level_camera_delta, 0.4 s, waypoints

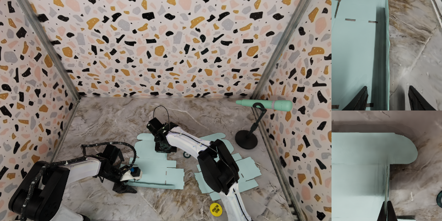R -2 822 435, 3 97 24, 100 -1 -8, 1. L -147 839 264, 71 69 -16, -8 -14 -99, 55. Camera 859, -1 76 65, 100 1 0

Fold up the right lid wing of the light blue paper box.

R503483489500501498499 L492514523509501499501
